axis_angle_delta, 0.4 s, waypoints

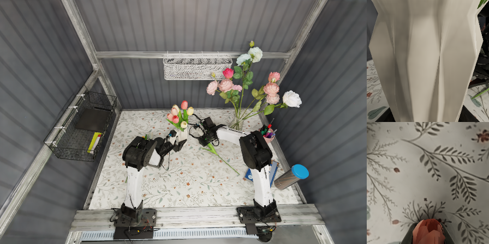R 434 -64 16, 30 26 -92, 64 -77 0, 23. L 427 72 79, 63 -77 -9, -77 -64 1, 61. Camera -110 74 887, 64 -1 -77, -2 -100 0

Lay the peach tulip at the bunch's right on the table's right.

right position: 0.1 0.0 0.4; gripper: 3.7
left position: -0.1 0.0 -0.1; rotation: 0.30 0.95 -0.01 0.2; gripper: 7.4
